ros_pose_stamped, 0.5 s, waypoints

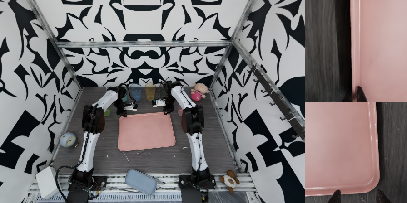R 437 -151 77, -6 19 -98, 100 -1 -7, 39. L 440 146 17, -13 -18 -97, -98 -10 15, 4. Camera -121 -47 902, 62 -1 -79, -1 -100 1
right_pose: {position: {x: 0.4374, y: -0.1510, z: 0.0771}, orientation: {x: -0.709, y: -0.698, z: -0.046, w: 0.092}}
right_gripper: {position: 0.0390}
left_pose: {position: {x: 0.4399, y: 0.1462, z: 0.0166}, orientation: {x: 0.740, y: -0.663, z: 0.013, w: 0.112}}
left_gripper: {position: 0.0040}

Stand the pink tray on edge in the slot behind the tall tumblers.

right_pose: {position: {x: 0.4348, y: -0.1495, z: 0.0744}, orientation: {x: -0.707, y: -0.699, z: -0.041, w: 0.097}}
right_gripper: {position: 0.0398}
left_pose: {position: {x: 0.4359, y: 0.1443, z: 0.0206}, orientation: {x: 0.709, y: -0.695, z: -0.007, w: 0.123}}
left_gripper: {position: 0.0000}
